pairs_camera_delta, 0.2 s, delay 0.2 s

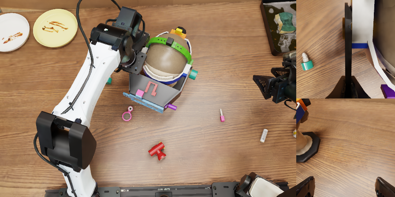R 350 -70 742, -43 -48 77, 90 -34 29, 65. L -50 -106 798, 13 11 98, 90 39 -17, 5. Camera 888, -3 -33 -94

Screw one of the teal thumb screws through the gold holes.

R: position x=+11 y=+18 z=-24 rotation rx=+0.6 ry=+8.4 rz=-5.0 grip=+1 | L: grip=-5
